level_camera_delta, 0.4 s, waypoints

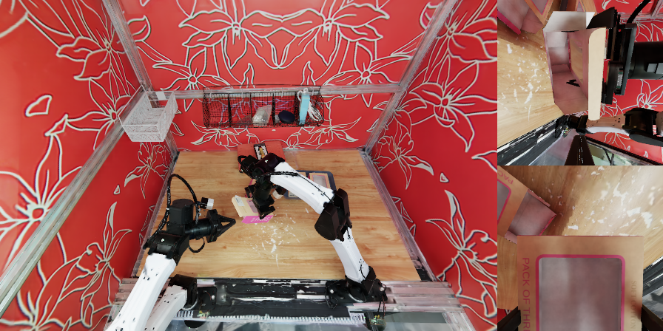R 2 717 414, -21 97 -12, 44 -2 -90, 90. L -85 653 323, 84 39 37, 35 -92 17, 0. Camera 868, -3 74 67, 100 4 0

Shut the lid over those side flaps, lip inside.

R507502506503501496496 L500501501500500500500
